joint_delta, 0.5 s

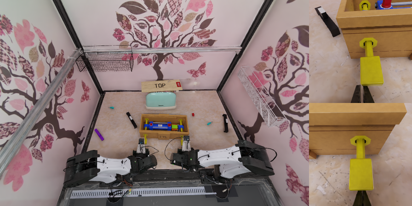R joints 77 81 33 -34 47 77, 167 -122 52, 73 -6 -68, -8 -100 1, 2. L joints -75 70 15 -9 -56 -56, 185 153 51, 87 -3 -50, -6 -100 -5, 3. Camera -128 71 888, 64 -1 -77, -2 -100 -1

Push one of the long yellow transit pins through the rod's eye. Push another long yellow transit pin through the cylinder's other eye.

R502497501504507500499 L505499499546518514499
